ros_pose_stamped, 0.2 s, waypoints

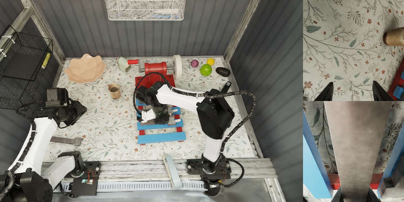R 209 -101 86, 2 -21 -98, 100 5 1, 24. L 237 298 135, 51 -11 -85, 54 -73 42, 54. Camera -177 -38 863, 54 -1 -84, -2 -100 -1
right_pose: {position: {x: 0.2089, y: -0.1008, z: 0.0865}, orientation: {x: 0.685, y: 0.721, z: -0.069, w: 0.078}}
right_gripper: {position: 0.0243}
left_pose: {position: {x: 0.2375, y: 0.2980, z: 0.1355}, orientation: {x: 0.901, y: 0.339, z: 0.228, w: 0.149}}
left_gripper: {position: 0.0536}

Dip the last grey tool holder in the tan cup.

right_pose: {position: {x: 0.2088, y: -0.1008, z: 0.0865}, orientation: {x: 0.683, y: 0.723, z: -0.074, w: 0.073}}
right_gripper: {position: 0.0000}
left_pose: {position: {x: 0.1673, y: 0.3500, z: 0.0872}, orientation: {x: 0.827, y: 0.553, z: 0.095, w: 0.023}}
left_gripper: {position: 0.0537}
